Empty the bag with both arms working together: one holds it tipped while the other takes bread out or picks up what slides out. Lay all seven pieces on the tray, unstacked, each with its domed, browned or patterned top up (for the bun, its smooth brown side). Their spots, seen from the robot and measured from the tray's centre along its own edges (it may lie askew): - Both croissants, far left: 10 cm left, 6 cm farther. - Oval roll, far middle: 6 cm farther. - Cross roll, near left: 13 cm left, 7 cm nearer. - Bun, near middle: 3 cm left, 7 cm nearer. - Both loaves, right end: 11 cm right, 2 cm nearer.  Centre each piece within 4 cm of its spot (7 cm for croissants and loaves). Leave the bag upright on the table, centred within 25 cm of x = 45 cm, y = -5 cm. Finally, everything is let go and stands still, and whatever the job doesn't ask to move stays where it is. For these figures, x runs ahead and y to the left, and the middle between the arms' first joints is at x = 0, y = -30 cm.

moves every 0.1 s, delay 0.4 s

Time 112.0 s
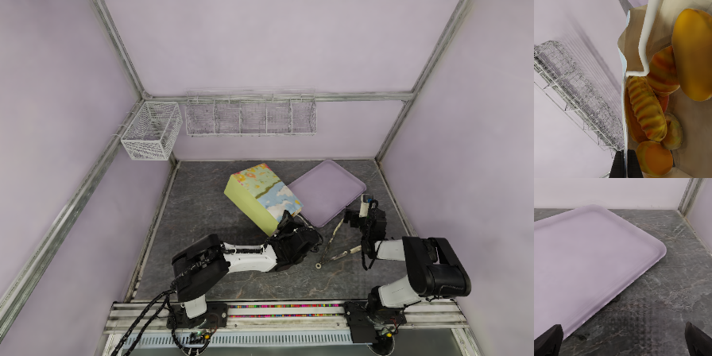C551 R602709377511542590599492492096 L520683357492520598448582478003

L483508497501491523497
L474510496500491521497
L466512495499491519497
L457515493498491517497
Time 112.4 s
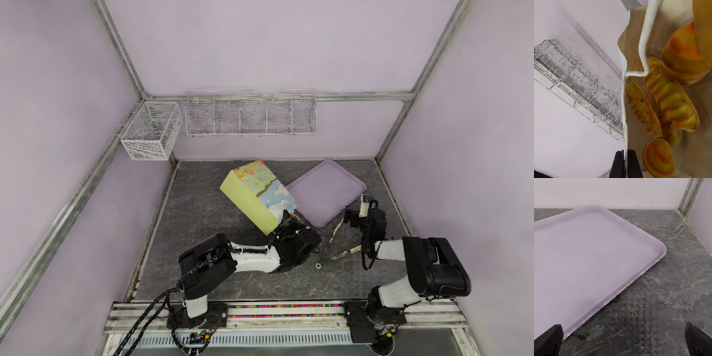C551 R602709377511542590599492492096 L519683357484515598437574478003

L450515492498492515497
L446508493498491511497
L446504494499491508497
L448505494499491508497
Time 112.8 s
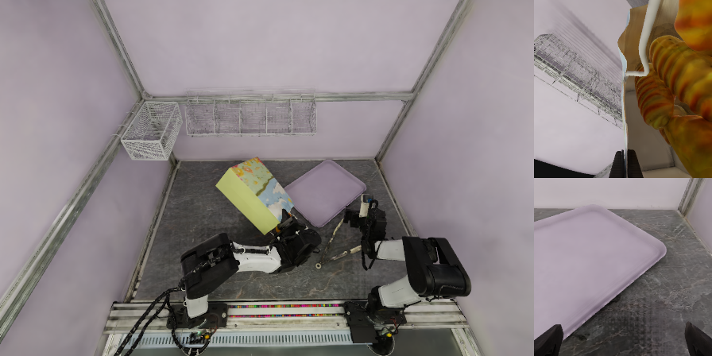C551 R602709377511542590599492492096 L514684356479512597430567477003

L448510493498491509497
L449513493497491510497
L449512493497491509497
L450512492497491509497
